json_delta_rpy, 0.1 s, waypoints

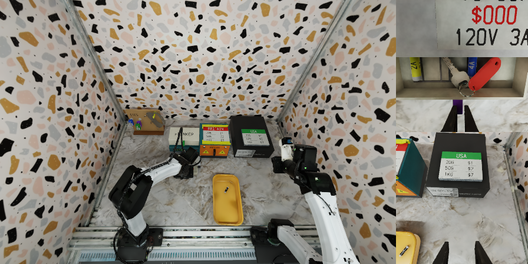R 269 -314 252, 71 0 -70, 0 -100 1, 30. L 293 115 42, 25 -2 -97, -1 -100 1, 9. Camera -100 59 905, 63 -2 -78, -1 -100 2

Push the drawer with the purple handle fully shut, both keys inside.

{"right": {"rotation": {"roll": 0.2, "pitch": 0.3, "yaw": -0.2}}, "left": {"position": {"x": -1.3, "y": 1.1, "z": 3.8}, "rotation": {"roll": 0.4, "pitch": 1.2, "yaw": -0.1}, "grip": 0.32}}
